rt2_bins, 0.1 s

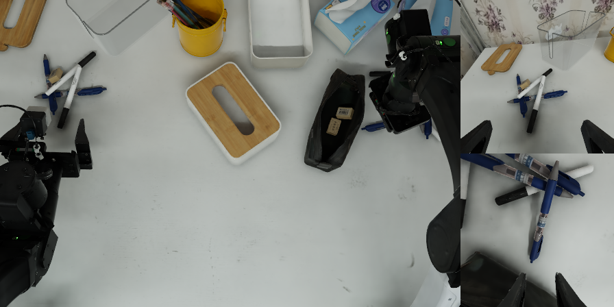R 412 -309 76, -3 -14 -99, -93 -36 8, 29. L 383 304 107, 93 5 -37, 0 -99 -13, 89. Camera 153 6 868, 23 -2 -97, 0 -100 2

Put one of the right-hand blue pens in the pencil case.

0 128 127 127 127 127 125 173 128 128 128 128 128 128 0
